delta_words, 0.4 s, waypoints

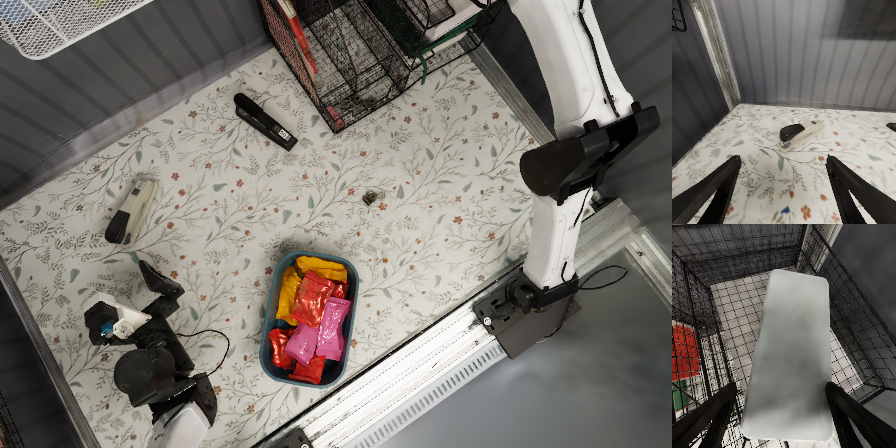R 183 528 520, -5 74 67, 97 -11 19, 87. L -374 646 -6, -63 16 76, 77 1 64, 88. Camera 774, 0 99 16, 100 0 0

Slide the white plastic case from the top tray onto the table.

R right 1 up 6 near 1 tipaway 1 cw 1 open 1 L right 0
